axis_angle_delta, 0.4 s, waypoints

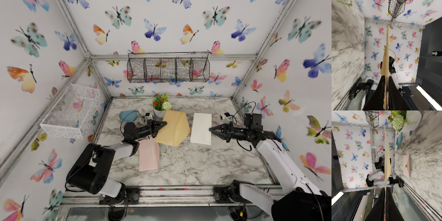R 251 -176 265, 27 95 -17, -3 -16 -99, 1. L 309 66 234, 33 -94 9, 5 11 99, 5. Camera -52 60 796, 63 0 -77, -1 -100 0

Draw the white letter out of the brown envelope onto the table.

right position: -0.8 0.0 -0.1; rotation: 0.81 0.49 0.32 1.6; gripper: 0.0
left position: 0.6 0.7 -0.5; rotation: -0.22 0.47 0.85 2.4; gripper: 0.0
